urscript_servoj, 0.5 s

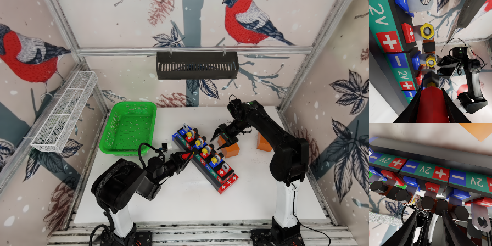R joints 18 120 112 -79 -41 65, 361 -81 163, -17 63 -76, -76 -57 -30, 42. L joints -29 102 23 78 26 -84, 318 41 140, 58 -82 -3, -5 -7 100, 32. Camera -111 72 887, 64 -1 -77, -2 -100 0
servoj([0.3127, 2.0912, 1.9477, -1.3814, -0.7073, 1.1284]) # right
rq_move(136) # right
servoj([-0.5030, 1.7759, 0.3944, 1.3649, 0.4496, -1.4590]) # left
rq_move(166) # left

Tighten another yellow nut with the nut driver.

servoj([0.2868, 2.0910, 1.9343, -1.3312, -0.7007, 1.1077]) # right
servoj([-0.5713, 1.7608, 0.3415, 1.4139, 0.3642, -1.4814]) # left
rq_move(255) # left
